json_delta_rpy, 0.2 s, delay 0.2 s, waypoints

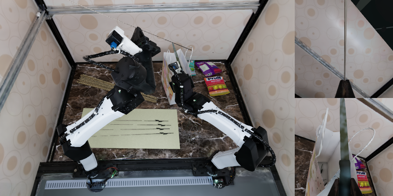R 385 -147 314, 95 -16 -28, -1 -89 46, 17. L 298 50 627, 97 11 23, -8 -71 70, 1. Camera -172 27 985, 53 -1 -85, -1 -100 0

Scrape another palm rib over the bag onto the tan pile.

{"right": {"rotation": {"roll": 0.0, "pitch": 0.3, "yaw": 0.5}, "grip": 0.00}, "left": {"position": {"x": -1.8, "y": 63.7, "z": -35.9}, "rotation": {"roll": -16.6, "pitch": 4.7, "yaw": 2.4}, "grip": 0.00}}
